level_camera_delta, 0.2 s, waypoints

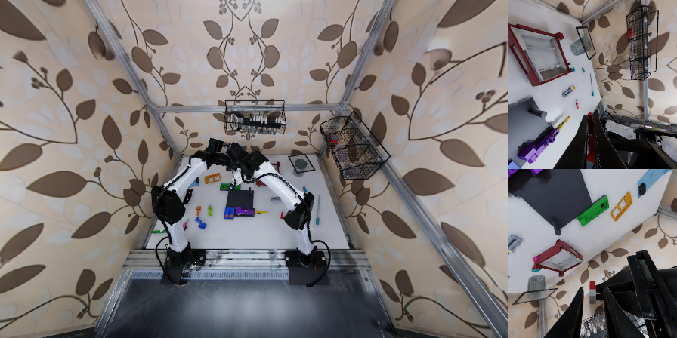R -69 607 495, -16 81 56, -80 -44 40, 26. L -63 616 541, 89 45 10, 46 -85 -25, 8. Camera 896, -2 77 64, 100 2 0

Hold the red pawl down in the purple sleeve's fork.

R500502501500500500501 L500500500500500500492
